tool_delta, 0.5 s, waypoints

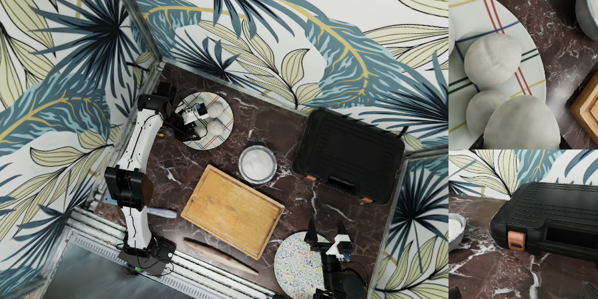R 343 767 -134, 4 25 97, 100 1 -5, 91. L -107 828 192, 57 80 -18, 29 -40 -87, 53. Camera 909, 0 99 15, 100 0 0

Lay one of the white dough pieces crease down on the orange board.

R508457494528506496500 L531592506477517478489
